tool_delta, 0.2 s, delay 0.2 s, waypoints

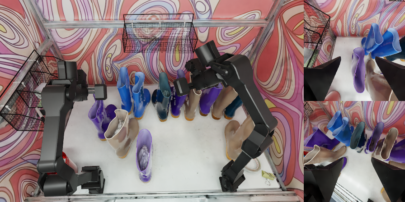R 135 498 487, -40 80 45, 87 18 45, 70. L -274 526 492, -2 71 71, 100 0 4, 86. Camera 874, -1 77 64, 100 1 0

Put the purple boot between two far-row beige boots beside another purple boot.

R552624509491513499499 L500501500501500500499
